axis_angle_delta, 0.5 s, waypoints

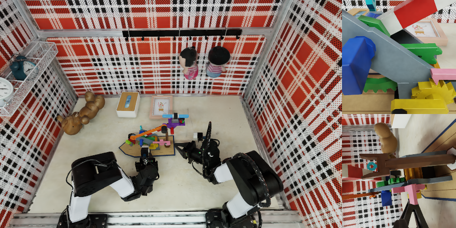R 301 -92 122, 55 81 -20, -12 -17 -98, 0. L 297 50 72, 98 4 -17, 4 -100 0, 13. Camera -133 -64 879, 64 0 -77, -1 -100 -1

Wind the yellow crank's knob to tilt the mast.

right position: 0.0 0.0 0.0; rotation: 0.14 -0.09 0.99 0.1
left position: -0.1 -0.4 1.2; rotation: 0.27 0.94 0.22 0.4; gripper: 1.1
